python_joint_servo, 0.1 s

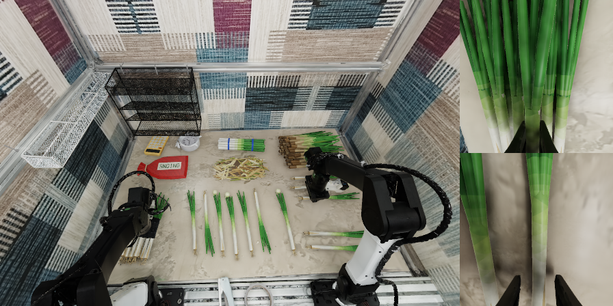R joints 5 108 71 -53 8 94, 335 -304 24, -1 -14 -99, -100 0 1, 36. L joints 6 70 35 -40 -13 16, 220 365 42, 20 25 -95, -12 -95 -28, 13. Camera -45 51 798, 63 -1 -78, -4 -100 -1
right.servo_j([0.084, 1.888, 1.238, -0.918, 0.136, 1.649])
right.gripper.move(0.036)
left.servo_j([0.107, 1.225, 0.606, -0.695, -0.221, 0.273])
left.gripper.move(0.013)

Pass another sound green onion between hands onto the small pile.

right.servo_j([0.079, 1.920, 1.242, -0.900, 0.136, 1.645])
left.servo_j([0.106, 1.226, 0.588, -0.691, -0.220, 0.276])
left.gripper.move(0.011)
